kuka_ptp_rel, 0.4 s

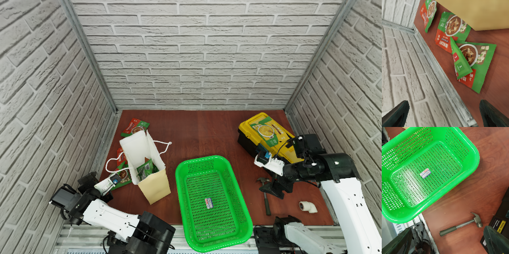R joints 7 56 74 -89 -27 -54, 153 -210 254, 22 49 -84, 91 -42 -1, 88. L joints 70 45 31 -42 44 112, 179 445 140, 78 14 -61, -48 -50 -72, 88. Camera -121 59 883, 63 1 -78, 1 -100 0

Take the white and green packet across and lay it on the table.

R: GRIP(88.2)
L: PTP_REL {A1 -0.12, A2 -0.17, A3 0.03, A4 -0.11, A5 -0.07, A6 -0.13}
L: GRIP(88.0)
